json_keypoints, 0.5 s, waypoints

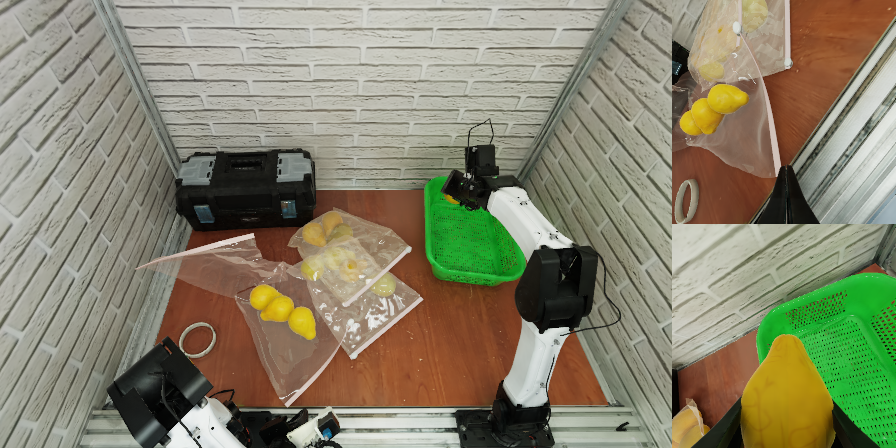R 551 -280 197, 70 -6 -72, -37 -88 -29, 57. L 17 134 72, 74 -27 -62, -64 -55 -53, 0. Camera -127 67 883, 63 -1 -78, -1 -100 0
{"right": {"points": [468.0, -273.1, 283.2, 565.7, -246.2, 208.3, 537.2, -314.0, 186.3]}, "left": {"points": [-72.0, 165.8, 146.7, 10.1, 128.4, 67.0, 23.0, 139.5, 77.5]}}

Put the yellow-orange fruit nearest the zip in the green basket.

{"right": {"points": [514.2, -299.5, 212.9, 610.8, -276.0, 136.7, 579.4, -336.1, 112.4]}, "left": {"points": [-71.9, 165.7, 146.9, 10.1, 128.3, 67.1, 23.0, 139.3, 77.7]}}
